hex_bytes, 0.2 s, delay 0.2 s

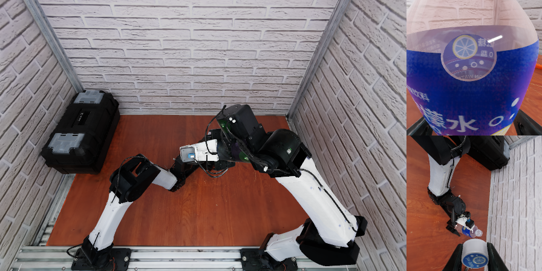R 10 480 347, -56 65 51, -11 -67 74, 29. L 45 819 573, 66 14 74, 75 0 -67, 92. Camera 893, 1 78 63, 100 -2 0

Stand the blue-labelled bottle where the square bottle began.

800800800800800800D1E8028057FA80080C7FE6F1
